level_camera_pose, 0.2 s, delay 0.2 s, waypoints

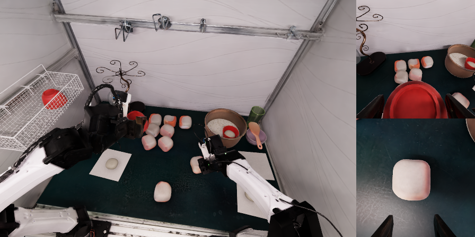R 154 698 368, -13 90 41, 95 -1 32, 50. L -143 425 406, 30 38 88, 95 -8 -29, 78. Camera 804, 3 72 69, 100 -4 0
R538675342487590541595499532050 L464606352530538588595492471078

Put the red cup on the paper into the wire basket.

R538677341488591539595499531050 L449602351517541590599494485072
